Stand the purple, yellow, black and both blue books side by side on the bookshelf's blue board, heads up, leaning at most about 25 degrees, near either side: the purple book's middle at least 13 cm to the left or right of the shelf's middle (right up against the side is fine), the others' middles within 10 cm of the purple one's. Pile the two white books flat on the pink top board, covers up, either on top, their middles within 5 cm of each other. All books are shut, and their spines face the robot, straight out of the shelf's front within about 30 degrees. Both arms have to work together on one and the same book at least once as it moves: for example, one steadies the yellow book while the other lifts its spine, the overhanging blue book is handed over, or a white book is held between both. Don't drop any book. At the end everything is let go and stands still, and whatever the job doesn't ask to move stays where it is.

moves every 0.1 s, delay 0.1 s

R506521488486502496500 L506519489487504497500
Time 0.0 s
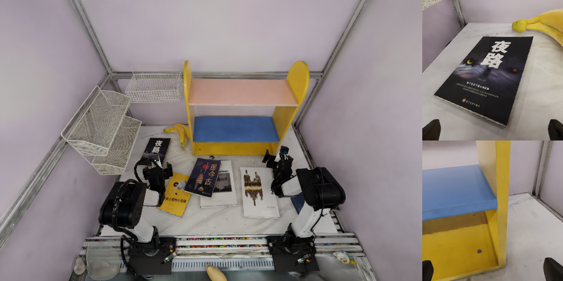C551 R594699391519518597598505480095 L429705374469534589595511529094

R511542476471504492500 L511539478473507493500
R519545462463506488492 L519539472467511488495
R525539453460508485492 L523532470466513483495
R529530449462509483490 L528518473468514479494
R531525448463509482494 L532511473469515476500
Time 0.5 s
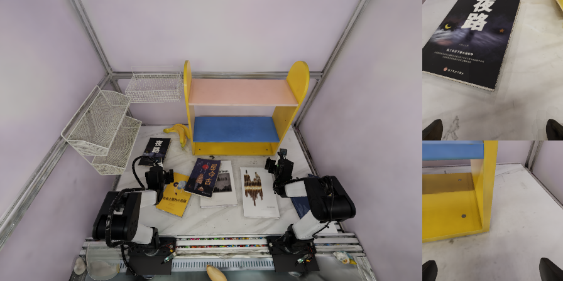C551 R598708382525543587597489477086 L433714367483560578598507516089

R533520447463509481491 L537505473468517473493
R534513448464510480494 L541501471467519471495
R536504450464510479490 L544495470465521469492
R537499449464510478492 L546492469464522467495
R540497448463511476488 L546491468463523467492
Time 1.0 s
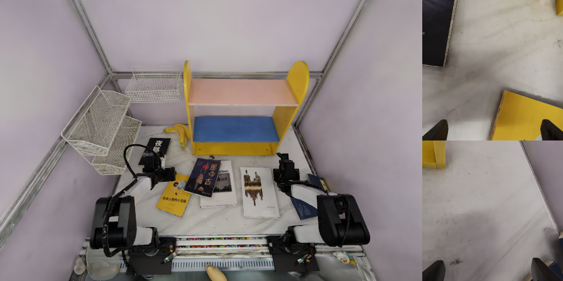C551 R608712365545566561589460478072 L445712364519582554598478498079

R540495447462512475492 L546489466462524466494
R540493449462512475488 L546484468463524466492
R541493451463512475492 L544480471464523466495
R539495455465512476489 L540479480470522469493
R537495460468512477493 L537479488475520471495
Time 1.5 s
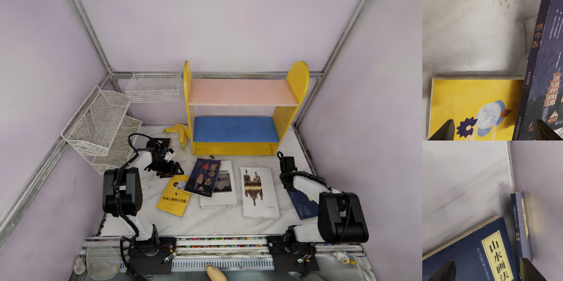C551 R621711350568569525572432490053 L460709361559581508581442491067

R530494473476509481493 L531485501486517476495
R525493483484508485500 L526491510495514481500
R516492490491505489500 L518492505498509487500
R511491495495503492500 L512491499499505491500
R507491496497502494500 L508490493498503493500
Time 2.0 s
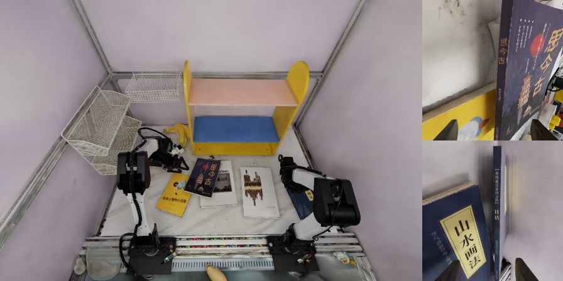C551 R630712342580560503560420502045 L468709366573567489565426485061

R506492497498502495500 L506491493497502494500
R505492498498502496500 L506492494497501495500
R505493498498502496500 L505492495497501496500
R504494498499501497500 L504494496497500497500
R503497497 L503496497498500498500
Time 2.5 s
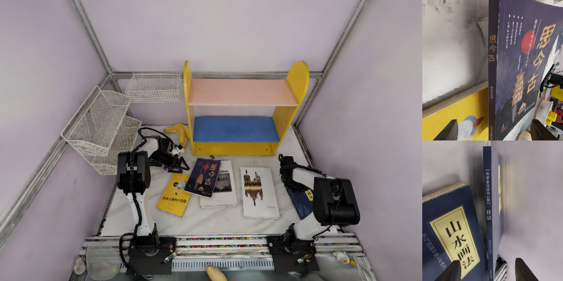C551 R631710342582558502558418502045 L469707365576564487562423484061

R501499497 L502499498
R500500498
hold
hold
hold
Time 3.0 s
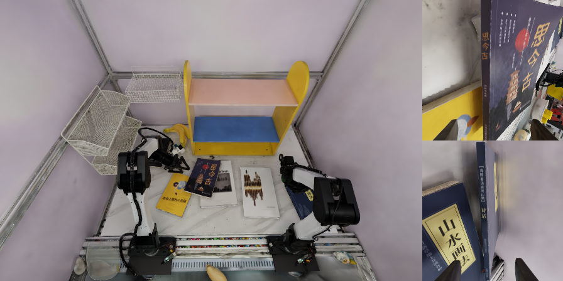C551 R632709342583556501556417502045 L469706364577563486561422486061

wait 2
R504501508504500499500 L504503504502501500500
R509502516509499498500 L508506507504501500500
R516506517508499497500 L516510508505501500500
R522509515506498496500 L521512508505501500500
R523511509501498496500 L523514504503500500500
R522512505498498497500 L523516500502500500500
R518511501496498499500 L519516497499499500500
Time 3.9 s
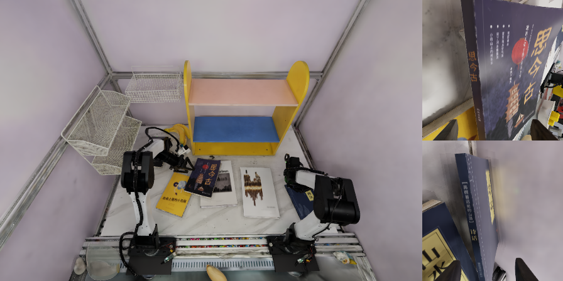C551 R638712344584554503554416496045 L477709365576563486560423479061

R516510498494498500500 L517515496
R512506499495498501500 L514511494497497500500
R510504500496497501500 L512508491495497500500
R506504502498497502490 L508500491494498499494
R504506503499497503490 L505494491494498497494
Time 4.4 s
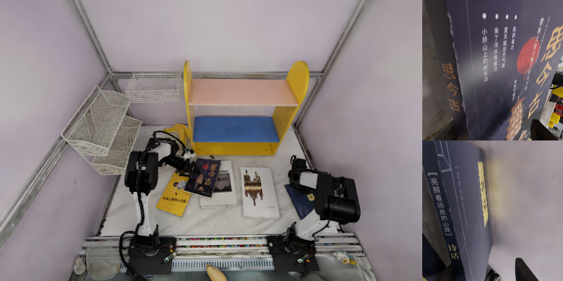C551 R644713342585553500553415501043 L483714362575563483561423482060

R503506503499498504487 L501489492494498495481
R503507503499498505492 L499485493493498494484
R503507503500498506489 L501479495494498491481
R503506504500498506493 L503475498495498490489
R503504505501498505492 L504473501497498489487
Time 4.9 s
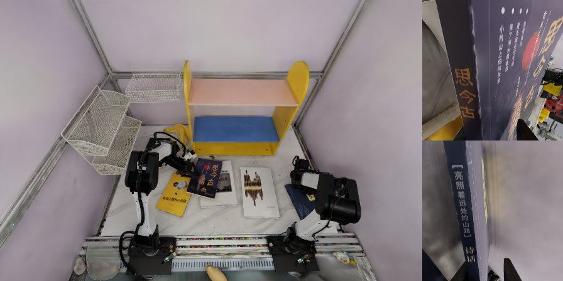C551 R646715341583555499555417502024 L485711359578559479557419487033

R502503507501498504500 L505472502498498489492
R501501508501498503500 L505476503500498490492
R501500508502498503500 L504480505501498491500
R501500508502498502482 L502485504502499493479
R501500508502498502482 L501488504502499495481
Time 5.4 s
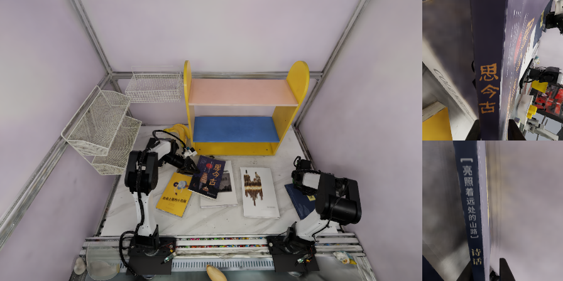C551 R646716340582558498558418503013 L487704360583551479550414488016

R501499508502498502493 L499493503501499497488
R503496508503499499494 L496500503502499501491
R503496508503499499495 L495501503502499502491
R503496508503499499495 L495501503502499502491
R496494496496500501495 L493495498498499502491
R489492483489501503495 L491488492495500503491
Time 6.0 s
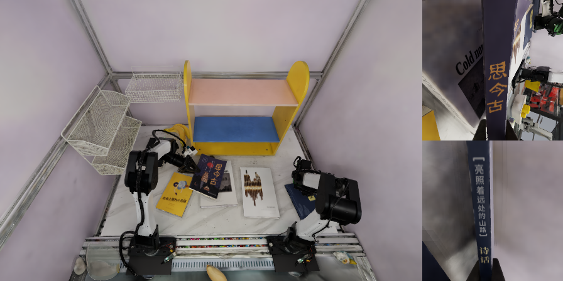C551 R646717340580560498560420504007 L488702360586547479545411489010

R482480481488501503495 L489479491494500503491
R476470478489502501495 L488471489494500502491
R473462487495501499495 L489466491496500501491
R475458494500501497495 L491462493499500499491
R482463500505502496495 L494463498503500498492
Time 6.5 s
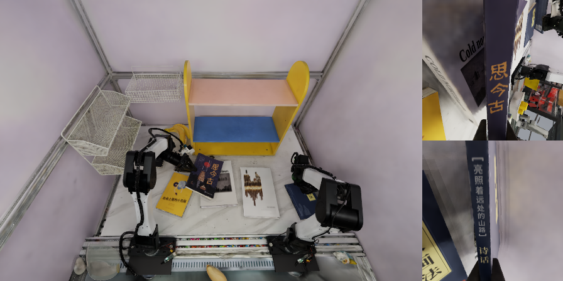C551 R640708340578562496562422509006 L483698360584549477549413493010

R487468505508502495495 L496464501507500497492
R493480500505503496495 L499471499505500497492
R496488496502503496495 L501476497504499497492
R498493492500503497495 L502480495502499497492
R499494492499502497495 L502481495501499497492
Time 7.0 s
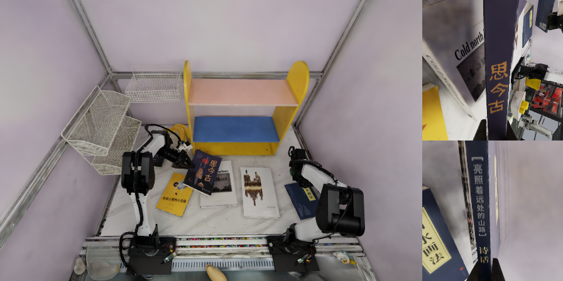C551 R636700344579561501561421503006 L481693361584550479549414488010

R499494493499501497495 L502482495501499497492
R499494494500501497495 L502482495501499497492
R499494495500501497495 L502484495501499497492
R499496496 L502488497500499497492
R500498497 L502494498499499497492
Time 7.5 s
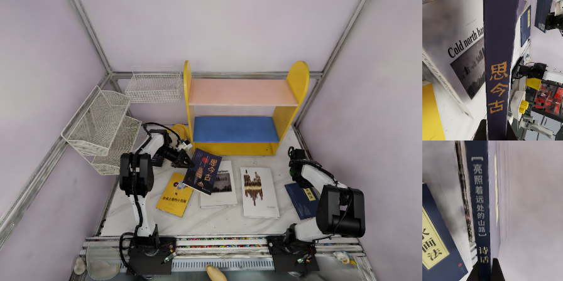C551 R636699343580560500560420502006 L481689360584551480549414486010

R500500498 L502498500499499497492
L502500501
L502501501
L502502500
L501502500
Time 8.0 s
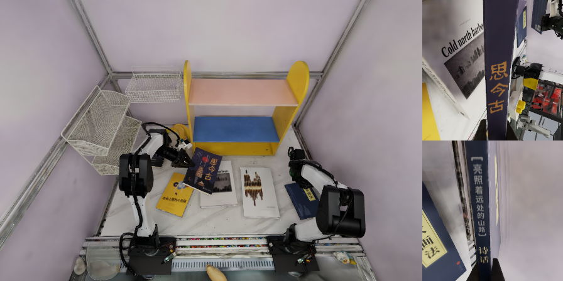C551 R636698342581559499559419502006 L482688360585549481547413488010

L500502501
L500501502
L500501502
R486499495501499503495 L497501514513497502492
R473497490502499505495 L494500526525493504492
R450491494509496508495 L487489526534486507492
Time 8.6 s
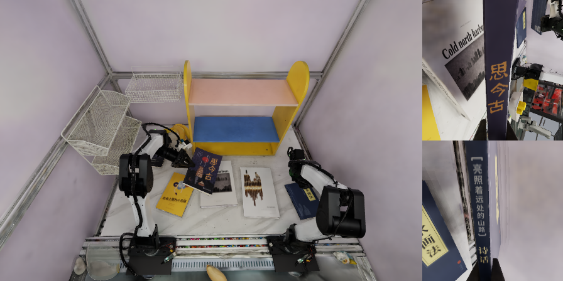C551 R634697342581559501559419502006 L482689361586549483547413485010

R436487499515495510495 L481475525539480510492
R424483508522493513495 L475467517538476513492
R419479515528493515495 L472465514537473514492
R416477520531494517495 L470469511535471515492
R414477522532494518495 L468472510533469515492
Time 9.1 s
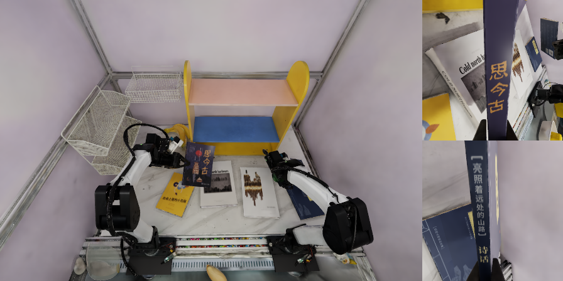C551 R605690347572563530567426493006 L475679359580556522560428465010

R413476522531494519495 L466471512534468515492
R411477524530493519495 L464468514536467515492
R410475525531493519495 L462464515539467515492
R408473527532493520495 L461459515541466514492
R404467528534493522495 L460453515543465514492
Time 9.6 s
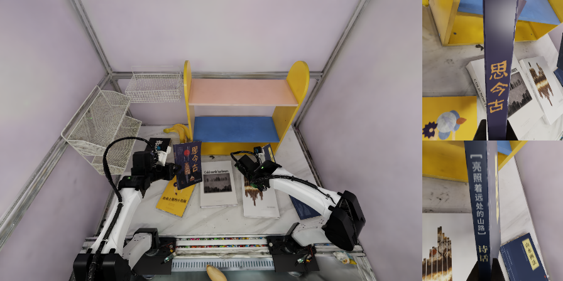C551 R568681355548559565584449484006 L466674351558553562581452466010

R401463530535493523495 L460446514546465513492
R402460528535493524495 L458439512548464512492
R404457525534493524495 L456433509550463510492
R415458521531493521495 L456435506548464509492
R423459519529494518495 L457438501545465508492
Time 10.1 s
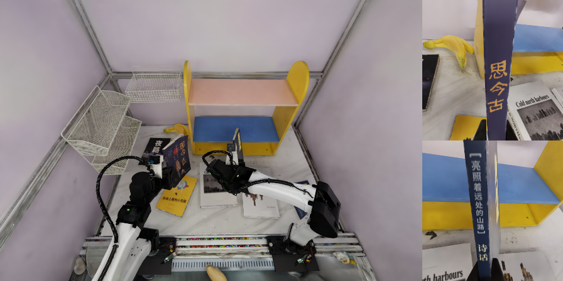C551 R529670363523538590597480484006 L458668348530529591595480475010

R435463516525495515495 L462449501537469506492
R441465514523495514495 L466458501529473505492
R446466512521495513495 L471464502521479502492
R449466510520495512495 L475465502517483499492
R449472510518494509495 L479462502516486497492
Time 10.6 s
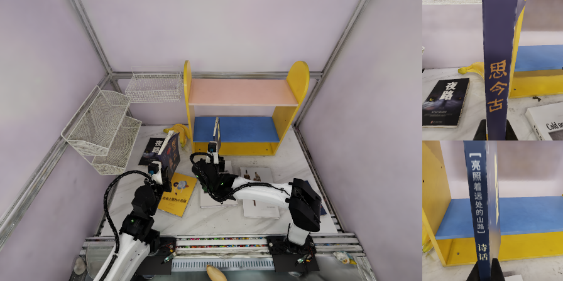C551 R506661367511515598599497489006 L452666347511511599599498489010

R449477509517493506495 L482461502516488496492
R452492509512493499495 L483461502516489495492
R454503508507492492495 L484461501516489495492
R467503506504493493495 L485461501516490495492
R478499504503494496495 L485461501516490495492
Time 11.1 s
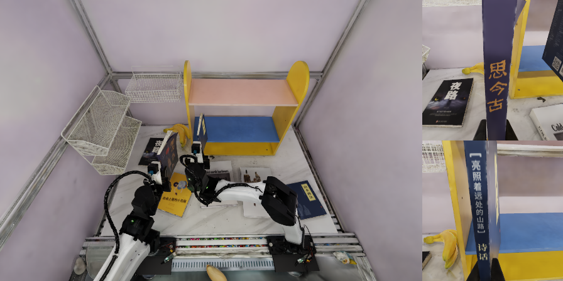C551 R490659370507502600600496493006 L451666347509510599600499491010

R485495503503495500495 L486463501516490495492
R487494503503495502495 L488465501514492495492
R486496503503495502495 L490470500513494496492
R486498503502494502495 L493476500510496496492
R488499502502495502495 L496481500508498497492
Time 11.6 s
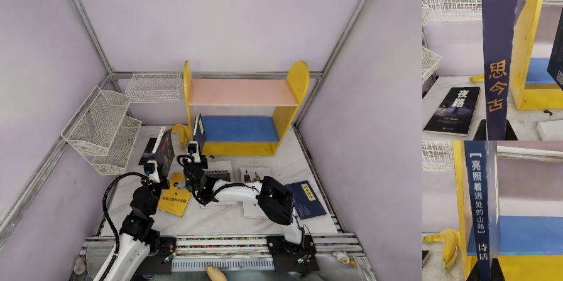C551 R489659370506500600600493494006 L448660347502502600600498498010

R491500501501496501495 L499487500505499498492
R495500501 L500492500503500499492
R497500501 L501496500
hold
hold
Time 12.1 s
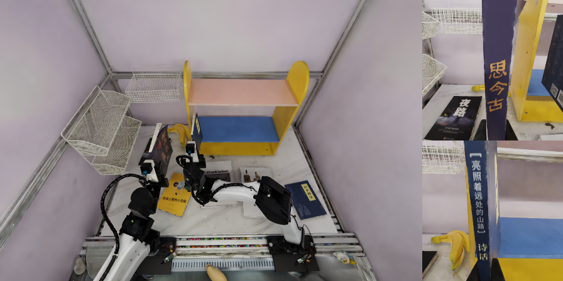C551 R486658371502499600600494498006 L447656347500495600600496500010

hold
hold
hold
hold
L500502500
L500503500
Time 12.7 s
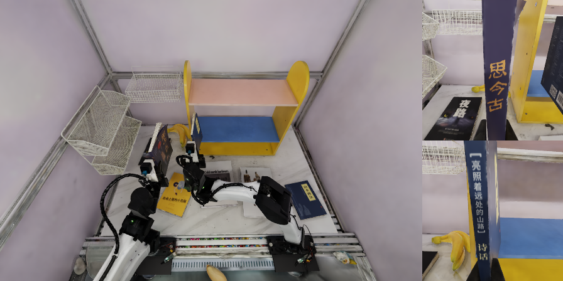C551 R486658371502499600600495498006 L447655347500495600600496500010

L500503500
L501503500
L500503500
L500503500
L501502500
L501502500
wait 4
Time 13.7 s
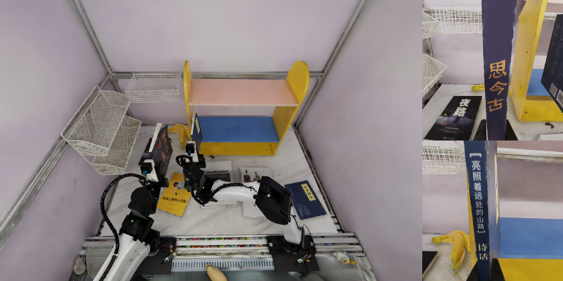C551 R486658371502499600600494498006 L447656347500496600600496500010

hold
R502499502
R503498504499499498495
R504498511
R503497518
R503495527
R502495534
R500502539
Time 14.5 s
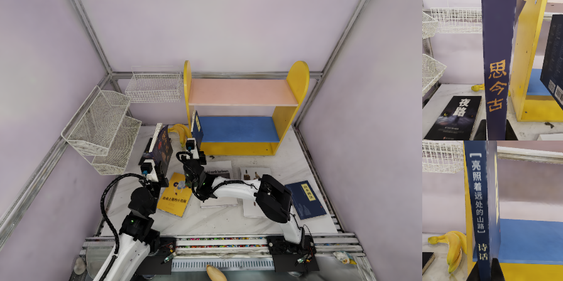C551 R486658376502500600600492498006 L447656347500496600600496500010

R497509541499497499495
R495513545499497498495
R495513547499497498495
R494512546499497498495
R494511543499497498495
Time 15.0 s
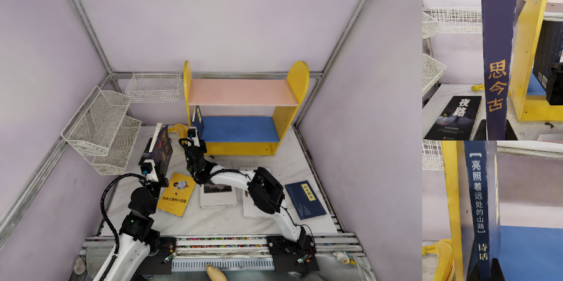C551 R486661394503501600600491497006 L447656347500496600600496500010

R492508536500498499495
R491506530
R492504522502498500495
R493503516502498501495
R497505510
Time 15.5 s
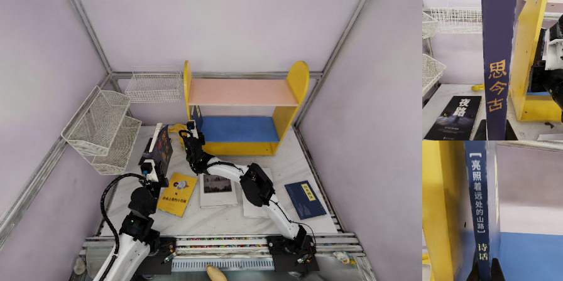C551 R483665407503501600599490497006 L447656347500496600600496500010

R499506506
R501505503
R502503503501499500495
R502502503
R502502503
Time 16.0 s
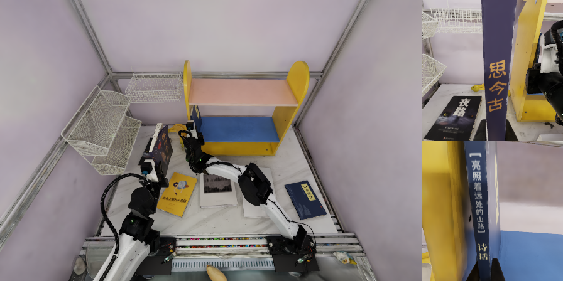C551 R482668408502501600599490498006 L447656347500496600600496500010

R503502503
R503502502
R503502502
R503502502
R503502502
R502502502
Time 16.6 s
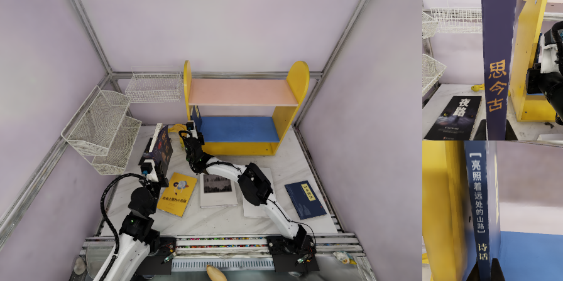C551 R483668409501501600599490499006 L447656347500496600600496500010

hold
hold
hold
hold
hold
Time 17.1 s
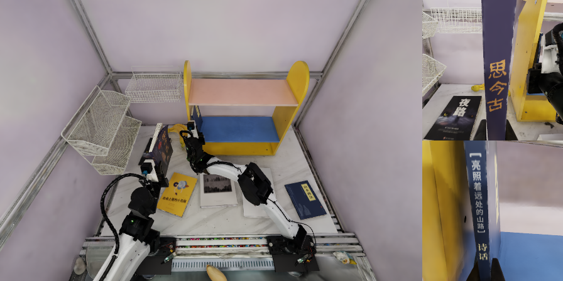C551 R483668409501500600599490499006 L447656347500496600600496500010

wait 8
R500501499500500500514
R500501499500500500511
R500501500500500500508
hold
hold
R498501500
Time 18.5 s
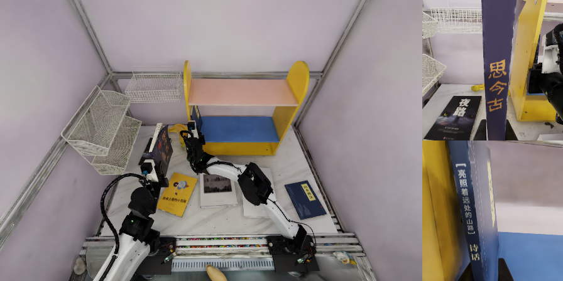C551 R484668409502500600600491498017 L447656347500496600600496500010

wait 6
R500498494501500501500
R500494488502501503500
R502491477503501504500
R504484467504502506500
R511484455501503503500
R519481448499504502500
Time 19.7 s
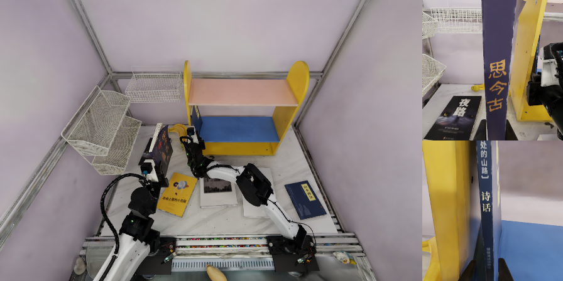C551 R482675404499502600599487501017 L447656347500496600600496500010

R543490447493510501500
R561502448488515501500
R571509456485520505507
R573511462485523508507
R567509467487523510508 L497491499504498498492
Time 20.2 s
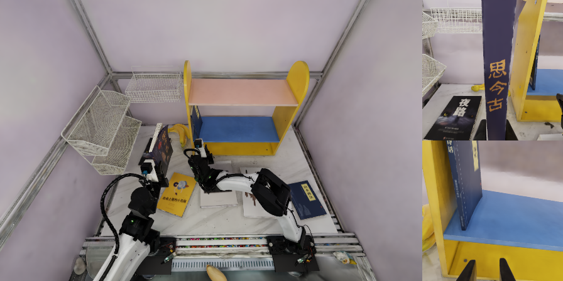C551 R497679385506517598599483497021 L447656347500496600600496500010

R565509467488522510505 L494481499508497497492
R563508467490522511506 L503473502512496494492
R564506467490522511500 L513467505514496492492
R566505466490523513507 L532475514510497491492
R567505466490524514506 L542484520506496492492
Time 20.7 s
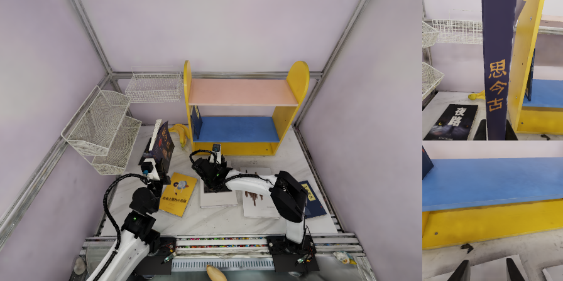C551 R515685373522538590598495479031 L452651349501489599600492498010

R570508463488526519510 L546490525503494495492
R574511462486528524507 L546491526502493496492
R578515461484530526510 L548491526502493498492
R577517460483530528507 L550492526501494499492
R575520459481528527511 L544494522500495500492
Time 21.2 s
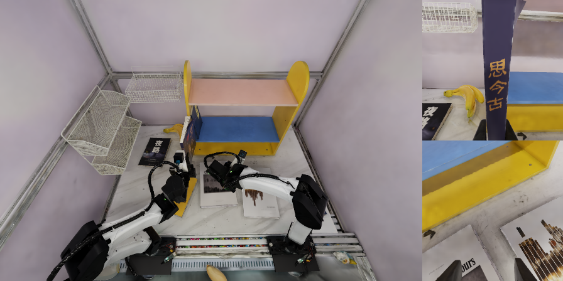C551 R538691360532563571586513450046 L477657360504495600600495496010

R573523457479526525508 L536499519499496501492
R573525456477524523511 L517499511499496501492
R572526455476522522508 L505500506499496501492
R569526455475520520510 L498500502500496501492
R566525455476518519507 L498500501500497501492
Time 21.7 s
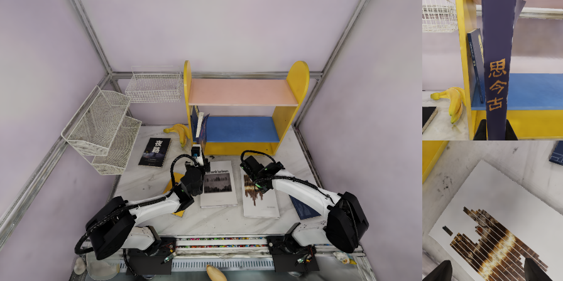C551 R568701346525589539555521419063 L489657366502496600600496498010

R559523458477514517509
R554523459478510516506
R551521467482509515508 L501501501
R551521474486509513506
R540523480490506509505
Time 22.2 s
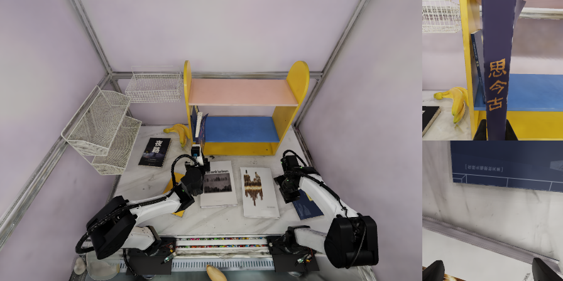C551 R593710334507599511524509403076 L488657366500496600600497500010

R530528483491503506500
R513526483492498503500
R505521482492497501500
R502511486494497499500
R503506489496498498500
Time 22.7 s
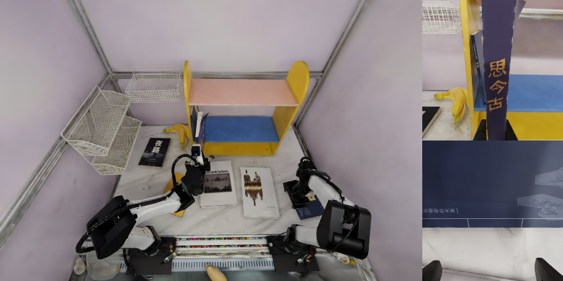C551 R601718329497600502517502402079 L488657366500496600600497500010

R505503491497499497500
R505502490496500497500
R505502490496500497500
R505501490496500496500
R505501490496500497500
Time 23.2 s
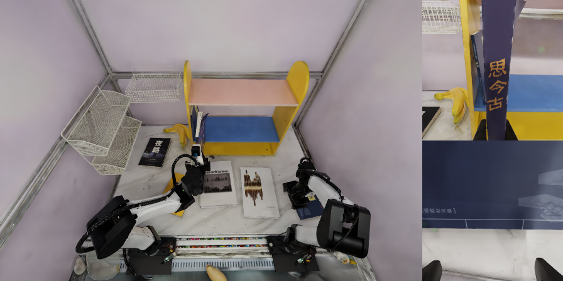C551 R600719329496600502518502402079 L488657366500496600600497500010

R504501491496500497500
R503500494497500498500
R502500496
R501500498
hold
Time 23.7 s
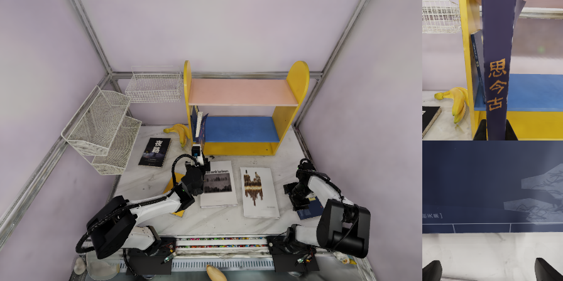C551 R602720326499600498518498402079 L488657366500496600600497500010

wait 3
L502499502
L504499504
L506498506
L505498506
L504498506
